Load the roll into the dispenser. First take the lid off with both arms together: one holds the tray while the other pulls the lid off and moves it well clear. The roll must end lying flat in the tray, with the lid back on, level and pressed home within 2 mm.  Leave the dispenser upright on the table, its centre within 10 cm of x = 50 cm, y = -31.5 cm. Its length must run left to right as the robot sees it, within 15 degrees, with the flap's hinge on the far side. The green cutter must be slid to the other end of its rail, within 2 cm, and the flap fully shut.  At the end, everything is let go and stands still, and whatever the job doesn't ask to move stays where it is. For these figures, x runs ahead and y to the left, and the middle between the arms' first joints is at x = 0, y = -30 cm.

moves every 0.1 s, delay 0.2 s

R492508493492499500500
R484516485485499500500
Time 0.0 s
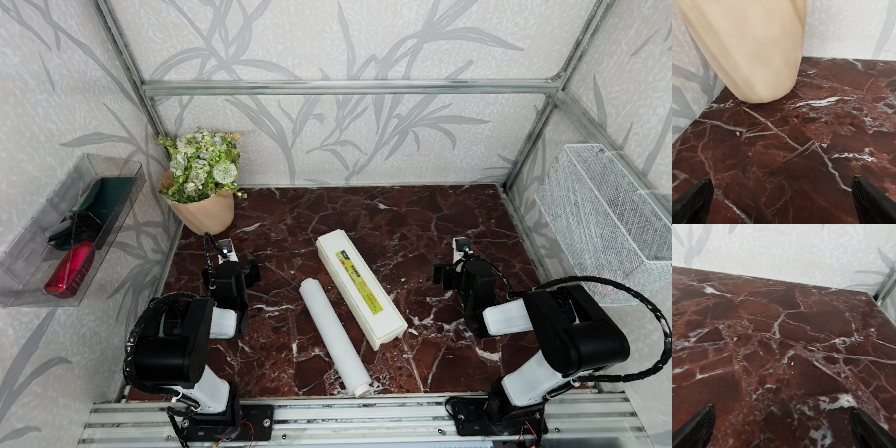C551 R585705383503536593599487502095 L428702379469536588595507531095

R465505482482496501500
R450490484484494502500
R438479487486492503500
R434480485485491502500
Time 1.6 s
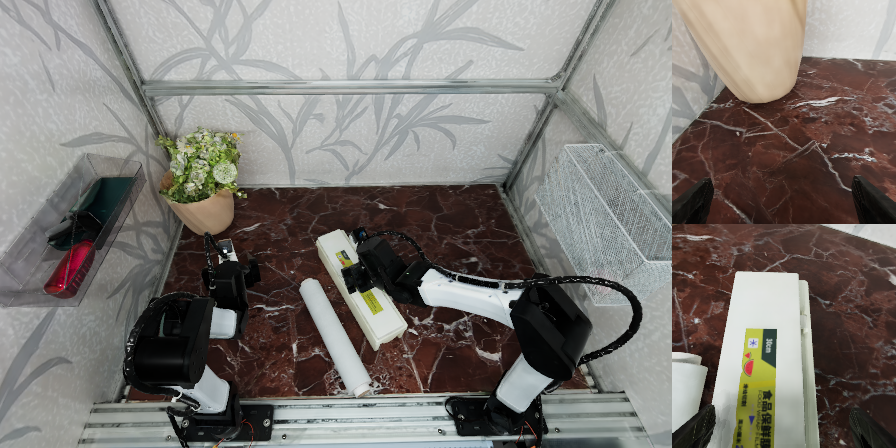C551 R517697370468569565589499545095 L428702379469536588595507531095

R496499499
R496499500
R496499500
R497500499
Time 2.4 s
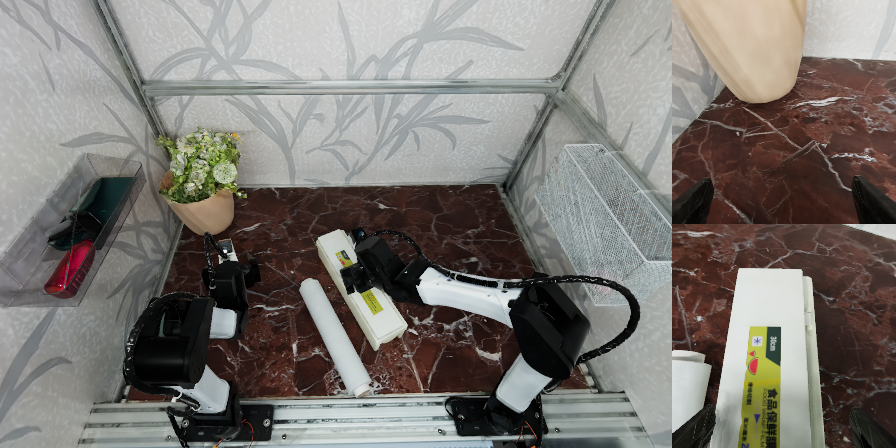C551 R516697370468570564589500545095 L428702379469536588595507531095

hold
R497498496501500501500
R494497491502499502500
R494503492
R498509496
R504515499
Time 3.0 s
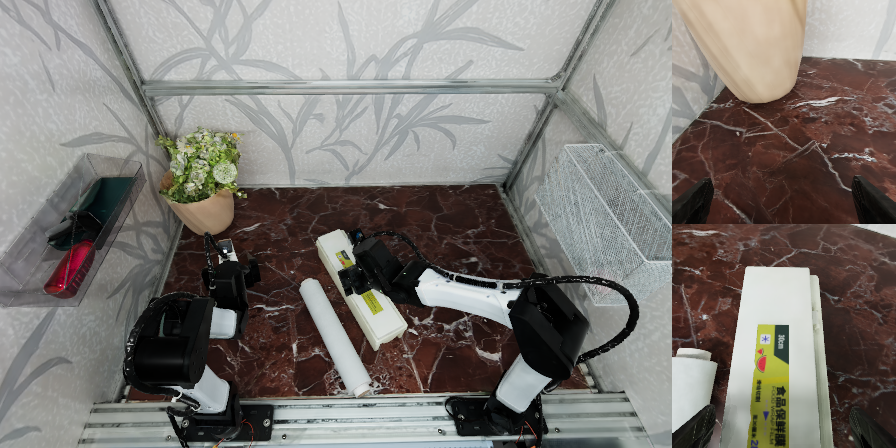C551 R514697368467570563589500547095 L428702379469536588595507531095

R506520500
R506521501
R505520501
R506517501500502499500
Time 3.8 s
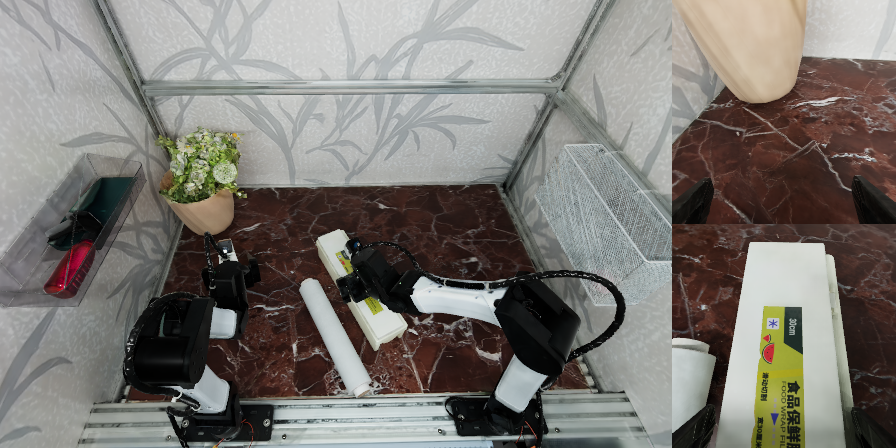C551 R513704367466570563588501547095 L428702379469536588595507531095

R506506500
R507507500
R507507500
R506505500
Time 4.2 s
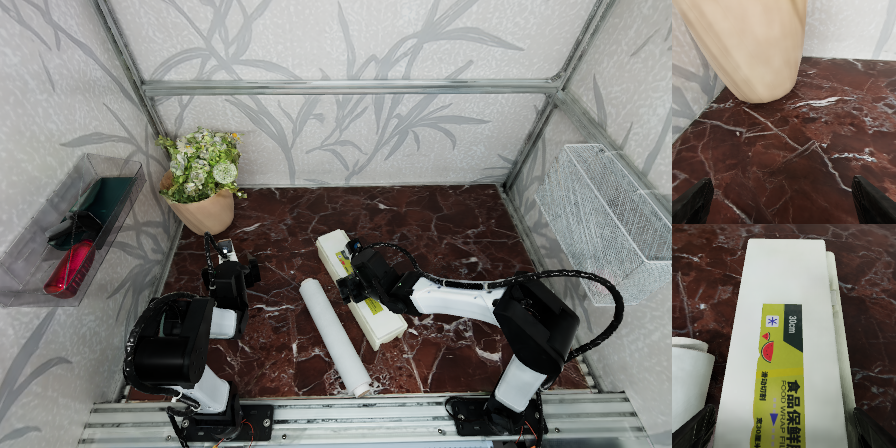C551 R513705367466570563588501547095 L428702379469536588595507531095

R504502501
R503500502
R502500501
hold
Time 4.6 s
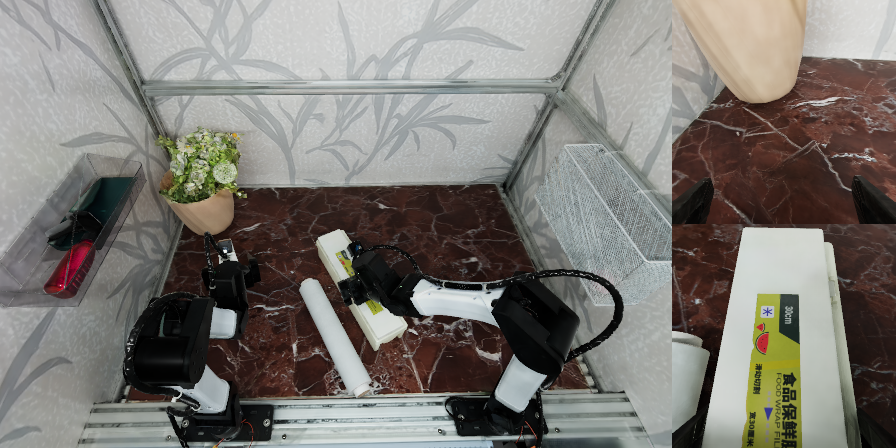C551 R514706367467570563589501546095 L428702379469536588595507531095

hold
hold
R500500500500500499477 L517500504500514499500
R500500500500500499477 L533500508500528499500
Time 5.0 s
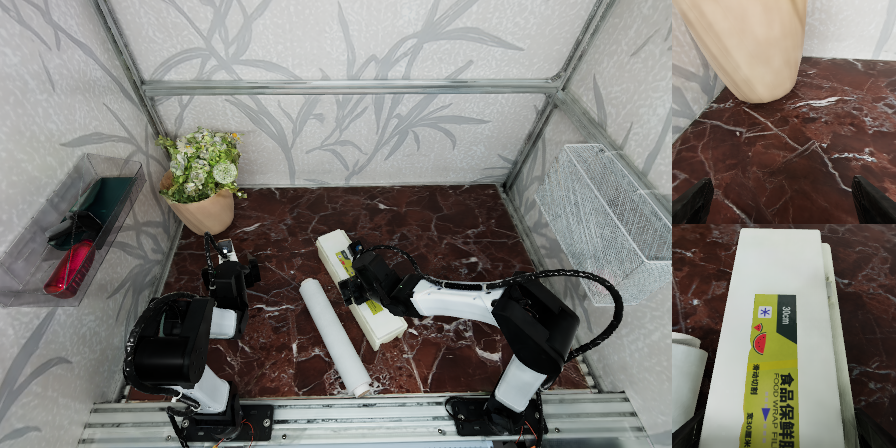C551 R515706367467570564589500546095 L428702379469536588595507531095

R501500500500500499488 L545501509500541499500
R501501500499500499489 L549500508500549499500
R503496497498499497489 L549502507500552499500
R504492494496497496490 L550501507501554498500
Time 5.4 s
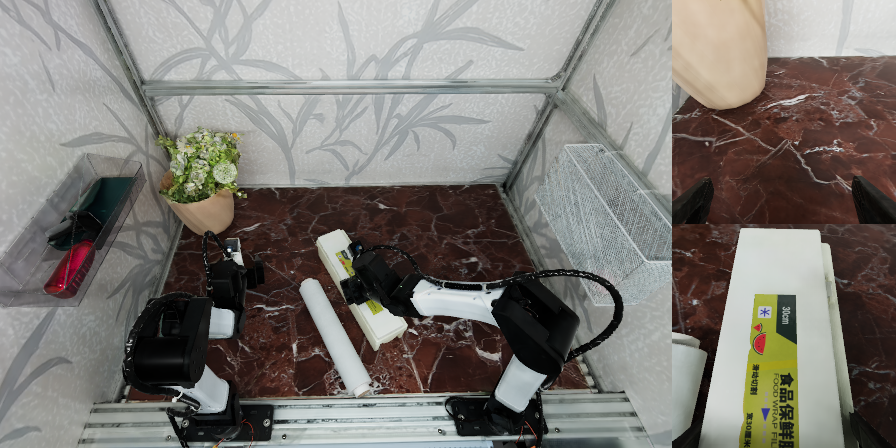C551 R515706367467570564589500546085 L436703381496538593600505503095

R496477494497489497490 L551504507500554497500
R488462494498481499490 L552510503499555497500
R490464503500467501490 L551515500498554496500
R491467512501456504490 L548517496497553496500
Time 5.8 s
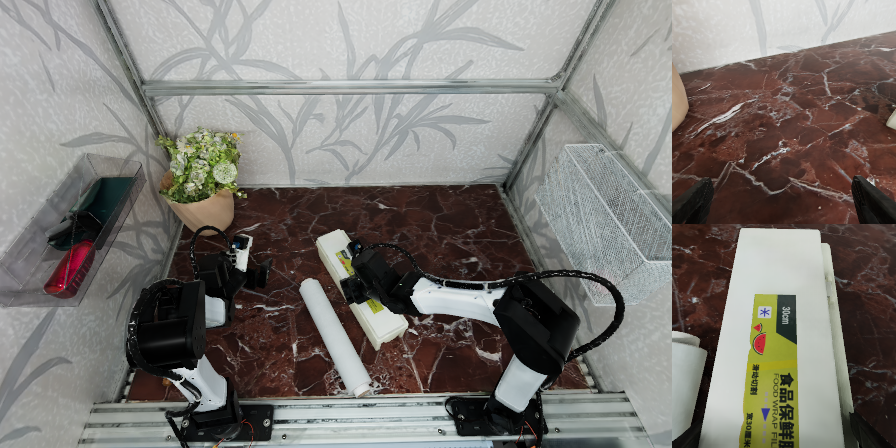C551 R515705367468572562588498548085 L446705385534538586593502462095

R498474522502451506490 L544515497497549495500
R498478524502448506490 L541511499497546495500
R494483522502446507490 L534509495496540495500
R493487518501445508490 L529508489495534496500
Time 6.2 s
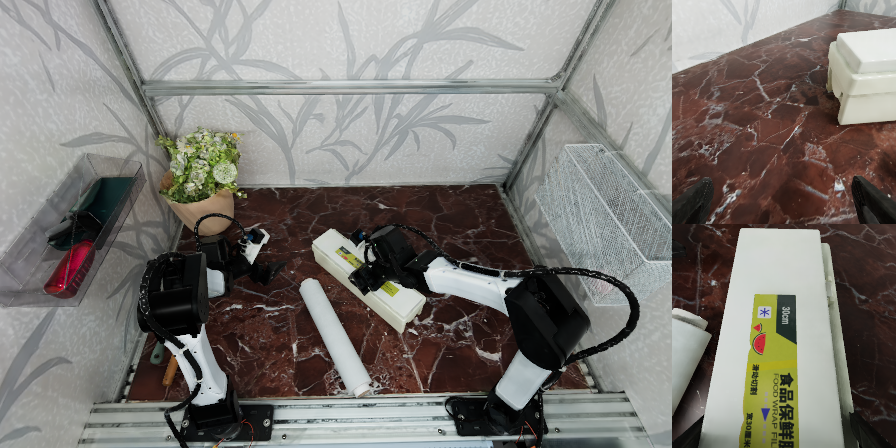C551 R520702375451576542566501575085 L458710392573538556561500421095

R493484523502449509490 L527507481494530495500
R494483528503454510490 L524506479492528495500
R492488522503466510490 L523504480492527494500
R492494512502477509490 L522502480492526494500
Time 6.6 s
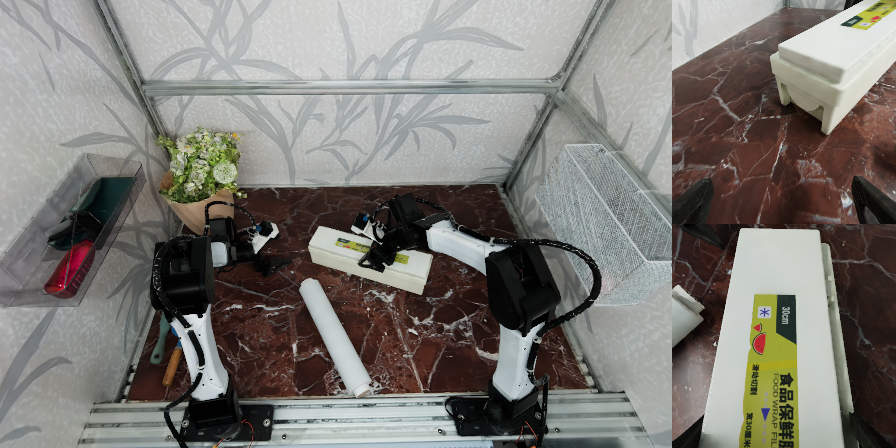C551 R522703390437575518530502595085 L464711395586539533535501406095

R491499496500485508490 L523499480491525493500
R489504491499489507490 L523498481490524493500
R490505490498492506490 L521497485491522493500
R491507491498494505490 L519496488491520493500
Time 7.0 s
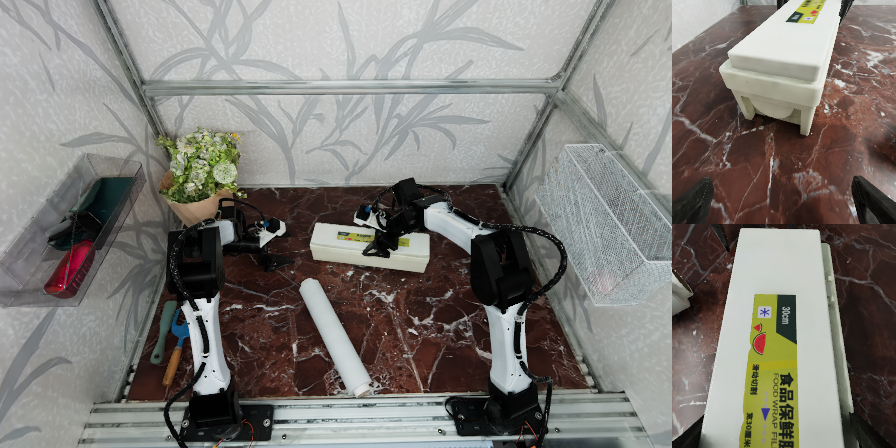C551 R523704396433573511517500599085 L468713397591540514514502401095

R493506491498495505490 L516496491492515494500
R494505490498495504490 L513496494493510495500
R495504491497495503490 L509495489492506495500
R495503491497496502490 L506495488492503496500
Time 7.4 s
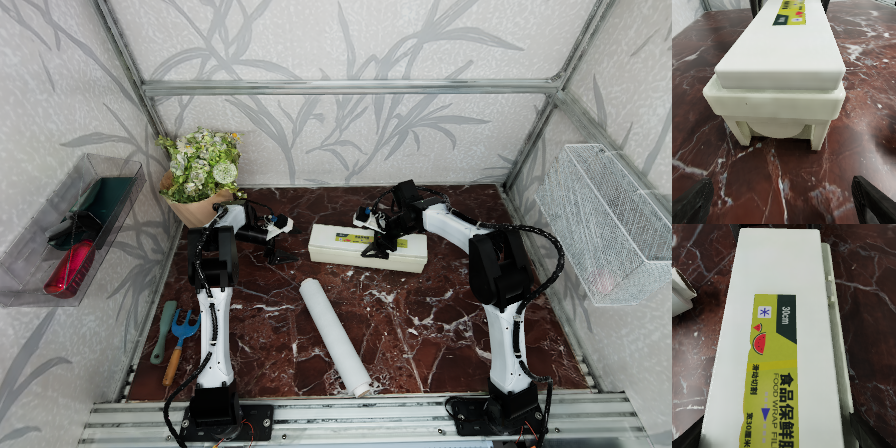C551 R522706395430571510514500599085 L473715401592539496494504400095

R495503491497496502490 L504496487491501496500
R496503491497496502490 L503497489491501496500
R496502491497496502490 L503497490491500496500
R497502492497497501490 L503497491491500497500
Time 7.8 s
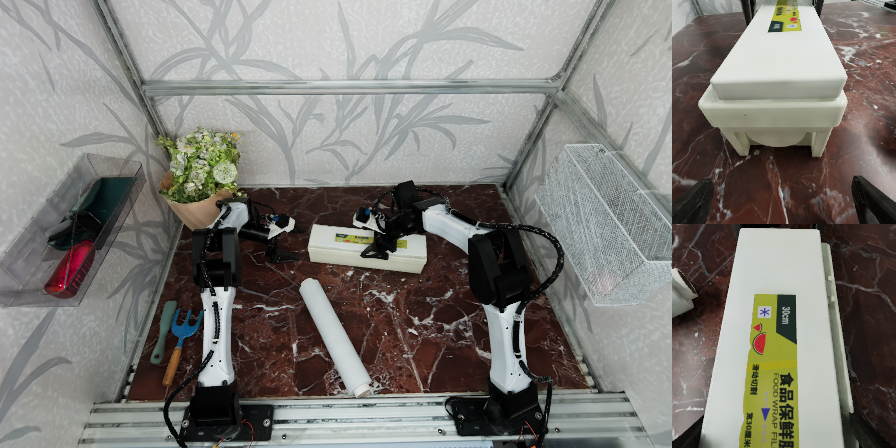C551 R521706395429570509513500599085 L474714400592539493491504400095

R497501494497498501490 L503497491492500497500
R497501495 L503496493494500497500
R497501496 L502497496496500497500
R498501497 L502497499
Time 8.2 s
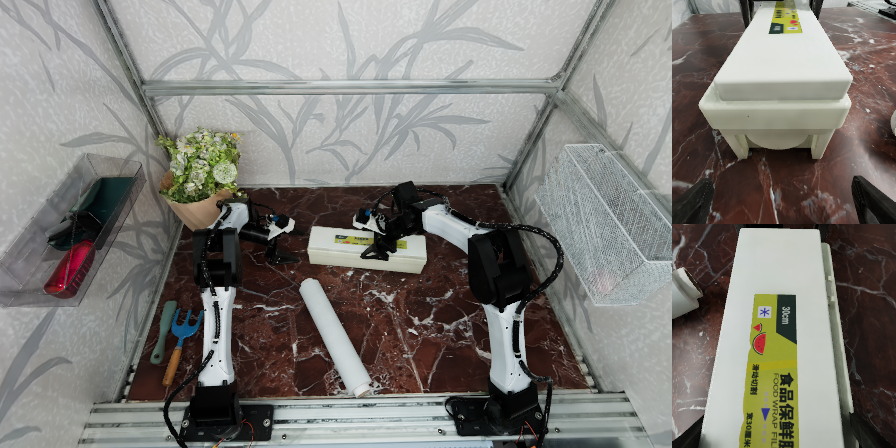C551 R521706394429570508511500599085 L474714398593537491491499400095

R498501497 L501497500
R498501498 L501498500
R498501498
R498501498
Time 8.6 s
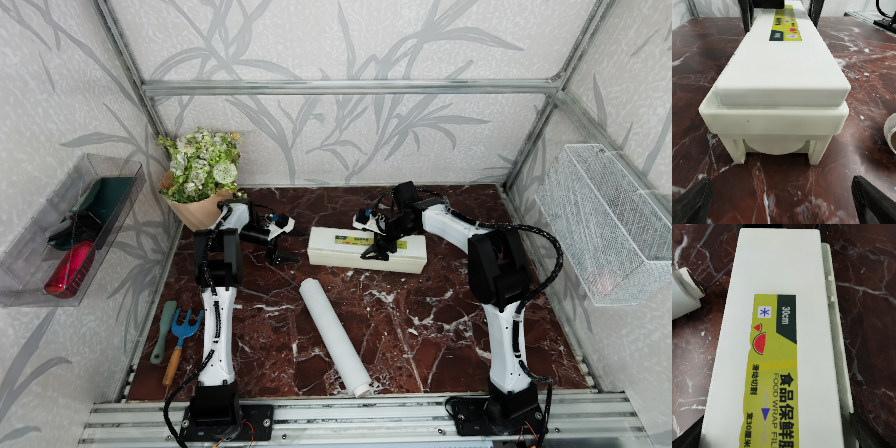C551 R521706394429570507510501599085 L475713398593535490491497400095

R498501498
R498501498
R498501498
R499501499
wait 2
L506502504502500501500
R500501500500500500490 L512503507503500500500
L515504505
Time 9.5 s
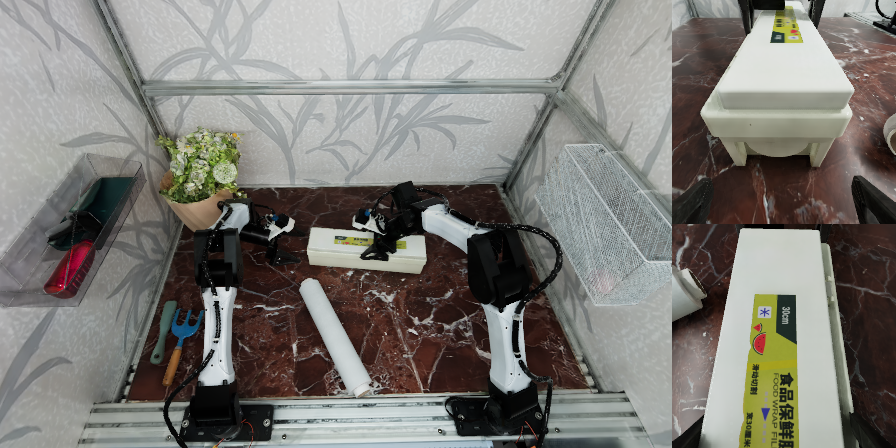C551 R521706394429570506510501599085 L475714398593535490490497400095

L516504502
L513503501
L510498503
L509492506503499500500
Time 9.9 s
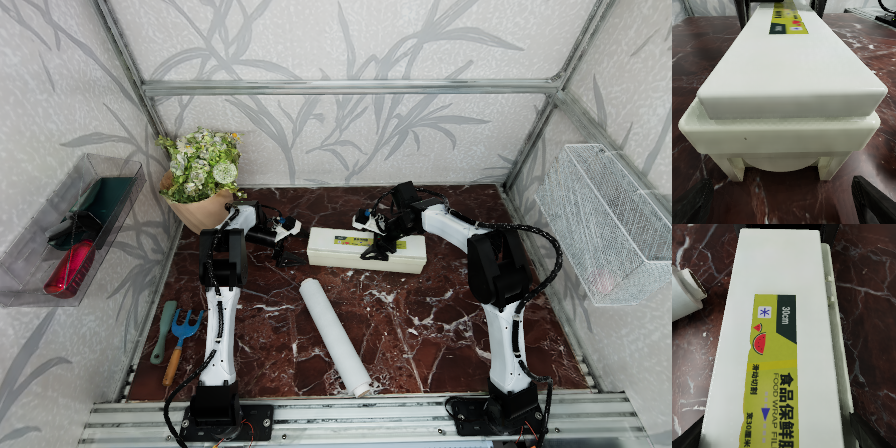C551 R521706394429570506510501599085 L480717398593535489489497401095

L509488506504499500500
L511488504503499500500
L512488501
L511488500501499500500
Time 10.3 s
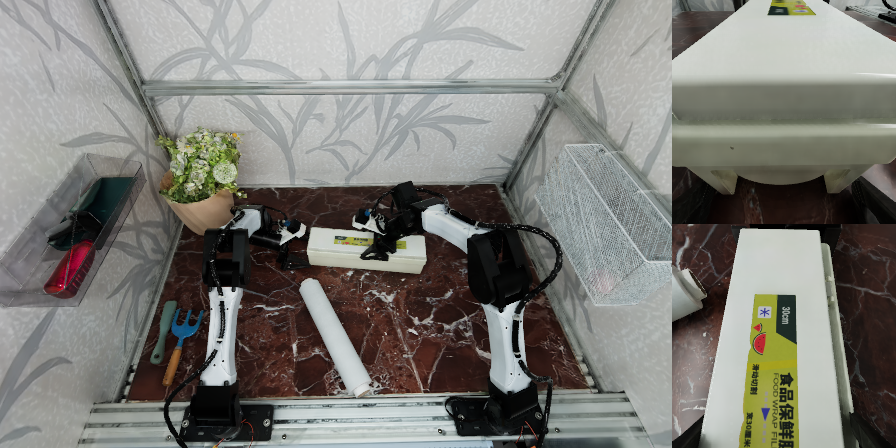C551 R521706394429570506510501599085 L483720397593535489489497401095

L509488500
L505488502
L502488503
L501488504
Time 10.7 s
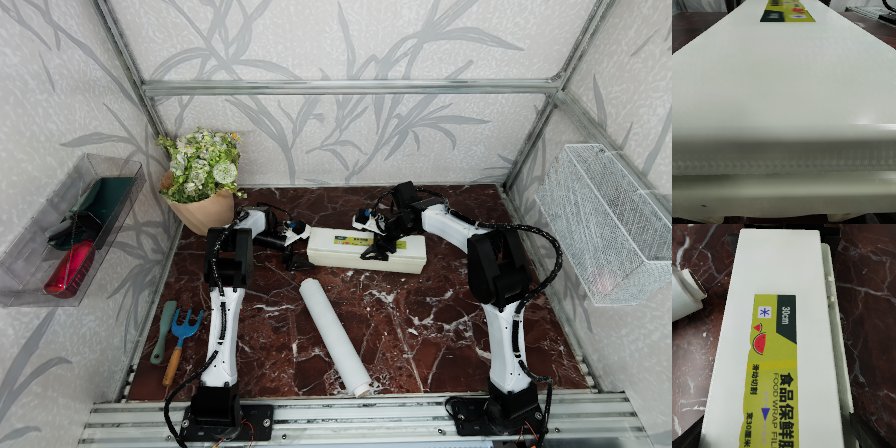C551 R521706394429570506510501599085 L486720396593535488489496401095

L500488503
L500488503
L500488503
L500489502
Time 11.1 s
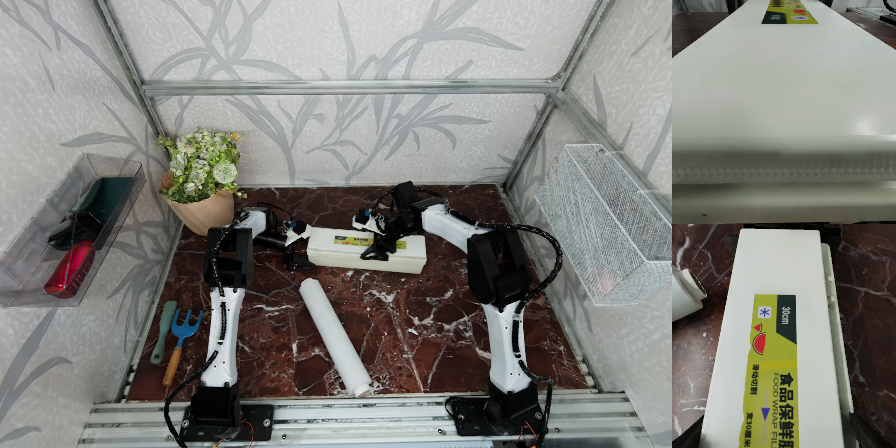C551 R521706394429570506510501599085 L487720397593535489489496401095

L500492502
L500496501
hold
hold
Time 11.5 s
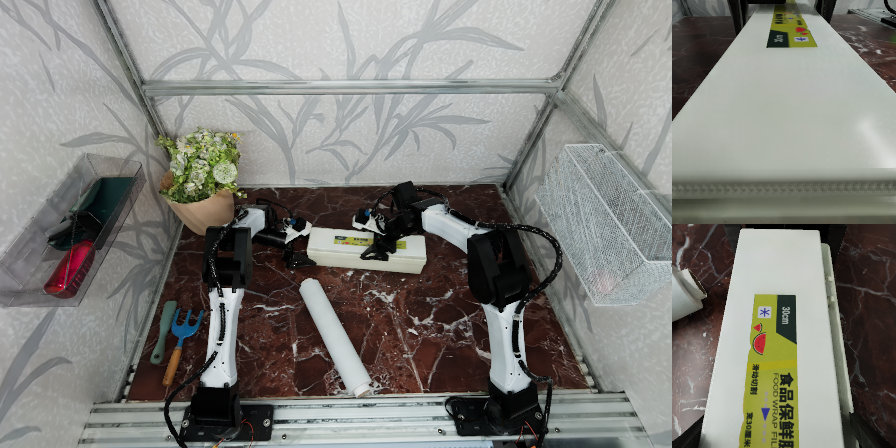C551 R521706394429570506510501599085 L487716397593535490490498401095

hold
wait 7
L500502500499500500477
L500501500499500500477
L500502500499500500487
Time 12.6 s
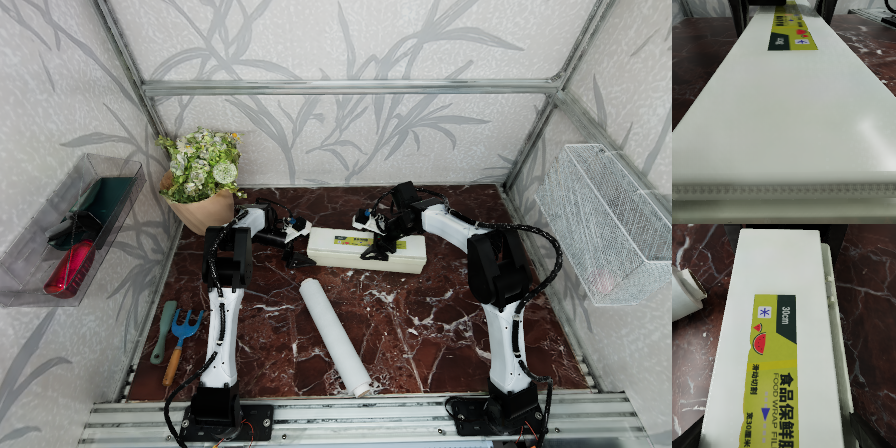C551 R521706394429570506510501599085 L487716397593535490490498401090

L500501500499500500489
L500501500499500500489
L500501500499500500489
R501496500
R500491500
R500486500
R500482500
R500480500
R500478500
R500478501 L500502501
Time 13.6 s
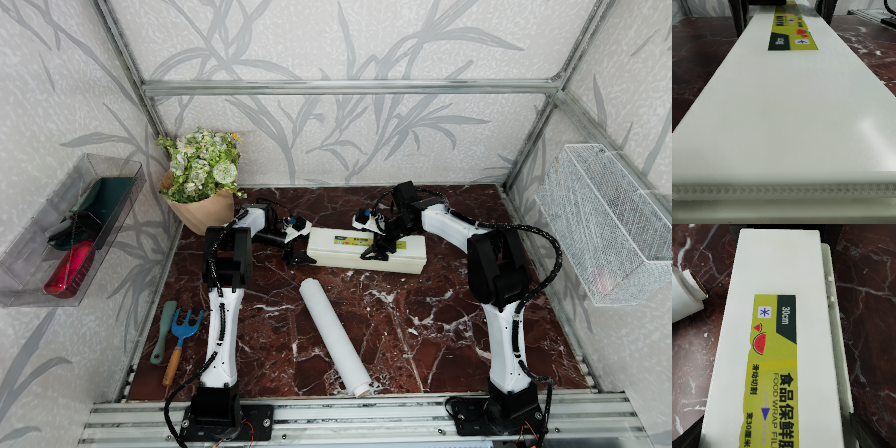C551 R521706394429570506510502599085 L487716397593535490490497401084

R500479502 L500502502
R500479502 L500502502
R500479502 L500502502
R500479502 L500502502
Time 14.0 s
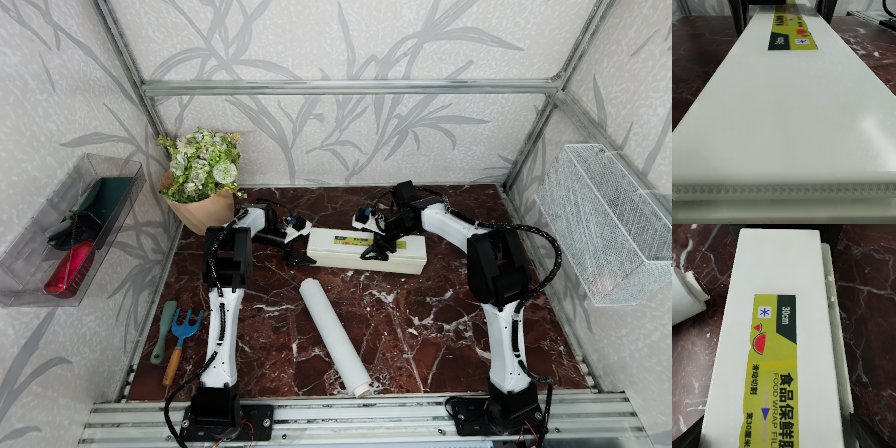C551 R521706393429570505510503599085 L487716397593535489490496401084

R500479502 L500502502
R500480502503500500490 L500502502
R500481502504500501490 L500502502
R499483502504500501490 L499502502
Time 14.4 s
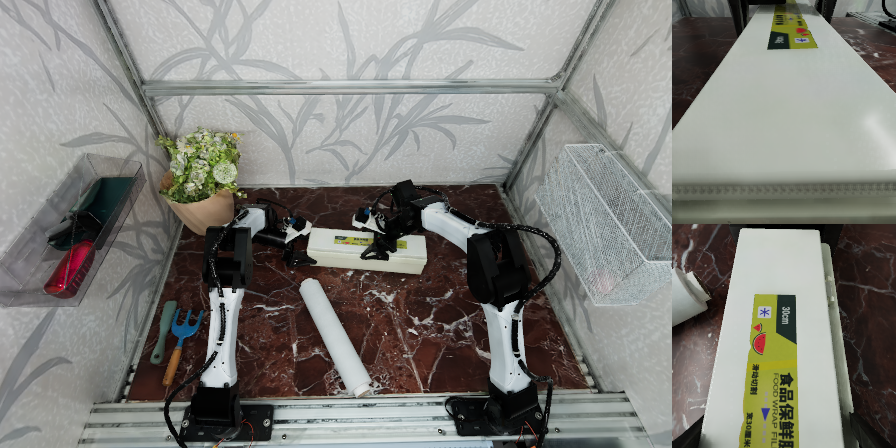C551 R521705393429571504510505599085 L487716397593534489490496401084

R499484502504500501490 L499502502
R499484502504500502490 L499502502
R499485502504500502490 L499502501
R498485501503500502490 L499503500
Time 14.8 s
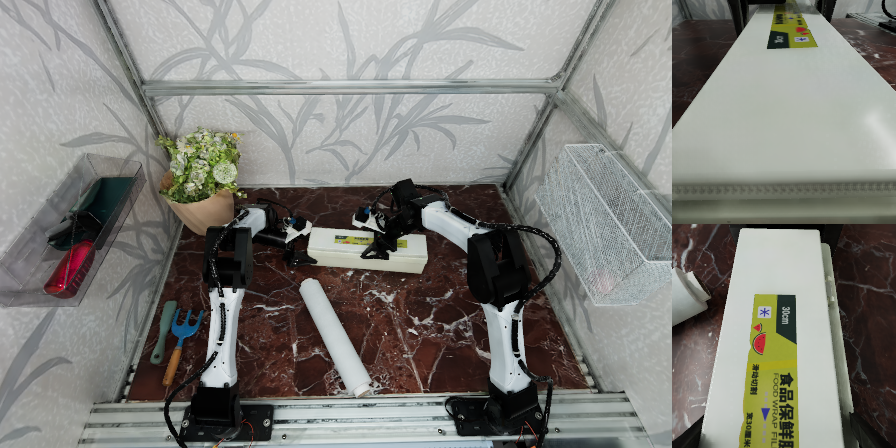C551 R521705393430571504511504599085 L487716397594534489490497401084

R498487501503499502490 L499503499
R497488502502499503490 L498504499499500503490
R496490502502499503490 L497504499499500503490
R496490502502499503490 L497505499499500503490
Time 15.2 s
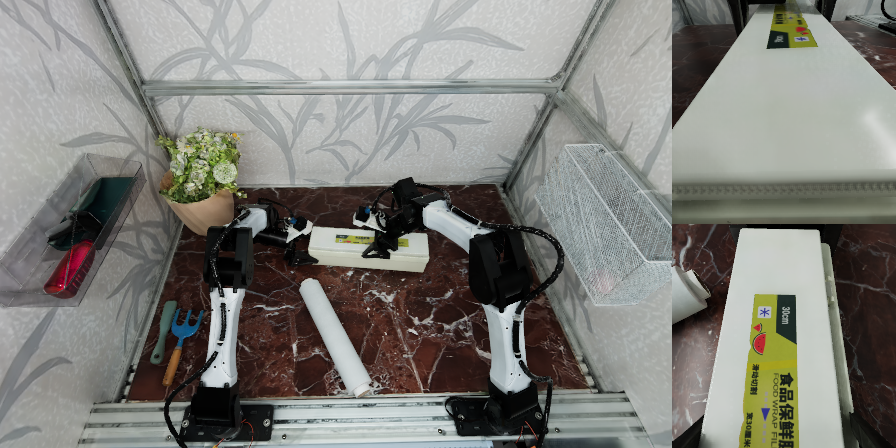C551 R522704393431572506511503599085 L488715397594532489489499401084

R496490502502499503490 L497504499499500503490
R496491502502499503490 L497504499499500503490
R496491502502499503490 L497504499499500503490
R496491501502499503490 L497504499499500503490
R496492501501499503490 L497503499
R496492501501499503490 L498503499
R497492501501499503490 L498504499
R497493501502499503490 L497504499
R497494501502499503490 L497504499
R497494501501499503490 L498504499
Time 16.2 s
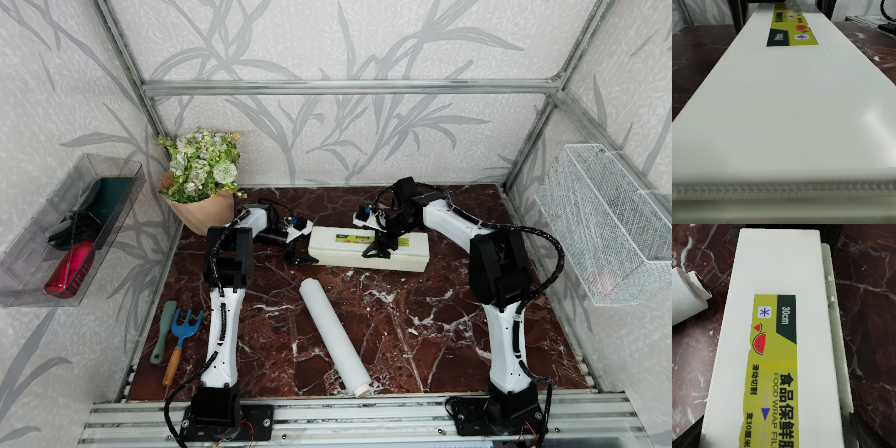C551 R522703393431572505511503599085 L488715397594532489489498401084

R497495501501499503490 L498504499
R497496501 L498504499
R500508502
R500515505 L504499496
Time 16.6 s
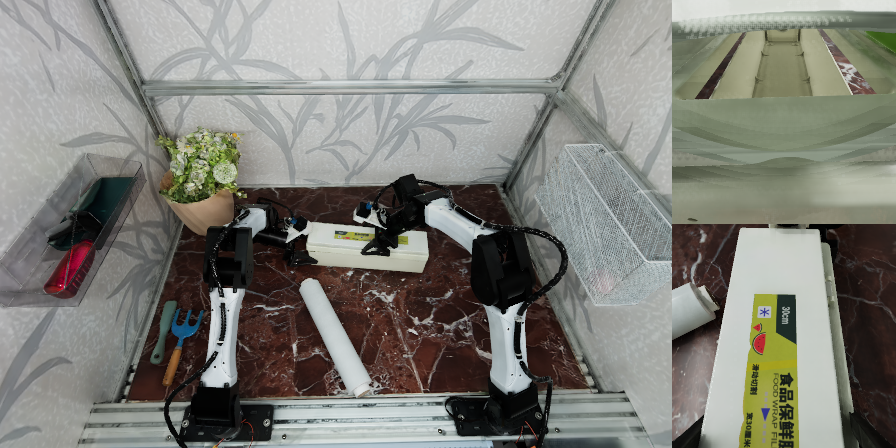C551 R521698392428569505510504599085 L486716398593535491491498400084

R501515506502500497490 L504500496
R501515505 L504500496
R508515502501499497490 L504499496
R515514499501498498490 L503500496
R532511496500497498490 L503500496
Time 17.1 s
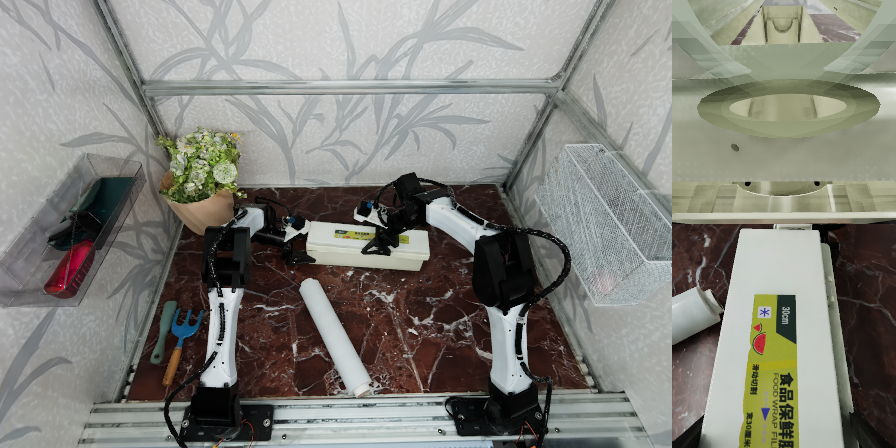C551 R521697392428569505510503599085 L486716398593535491491498400084

R548509491499498498490 L503499496
R563501479497499496490 L503499496
R577499470496503492490 L503499496
R578501452493504489490 L503500496
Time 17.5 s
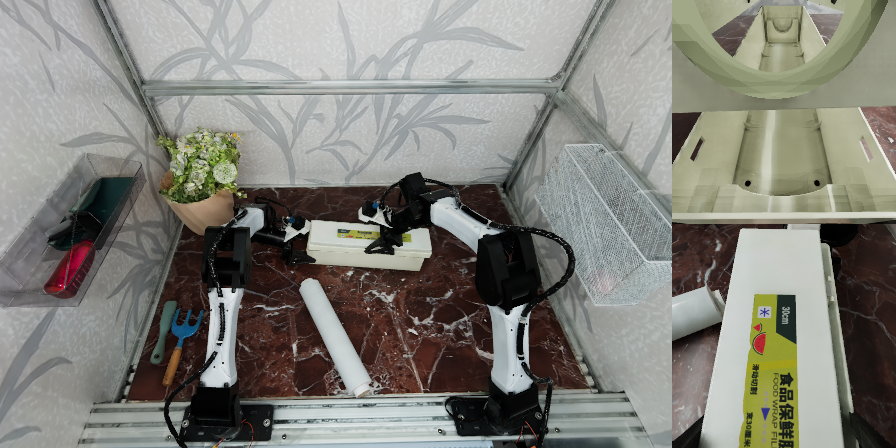C551 R526694392422563504503497600085 L486716398593535491491498400084

R573505437489503488490 L503500496
R568507426487502488490 L503499496
R566507422485501488490 L503499496
R566507420486501488490 L503500496
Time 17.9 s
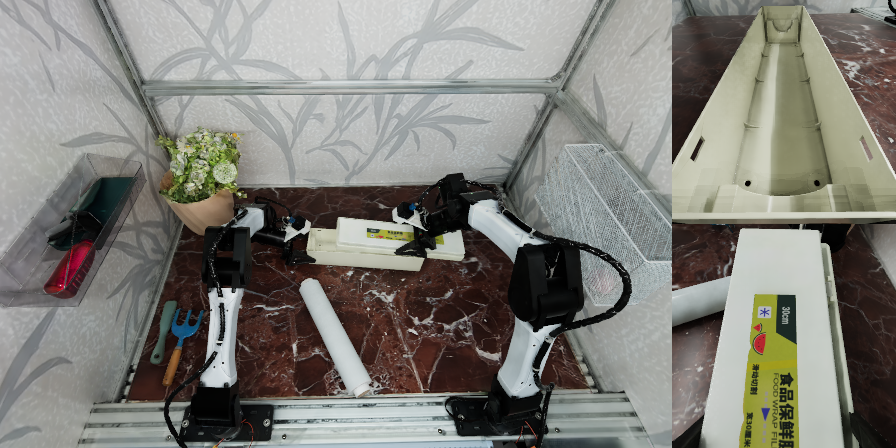C551 R545684381422561509504491599085 L486716398593536491491498400084

R568506421486501489490 L503500496
R563514425485502489490 L503499496
R556521428483502490490 L503499496
R545528438481502491490 L503499496
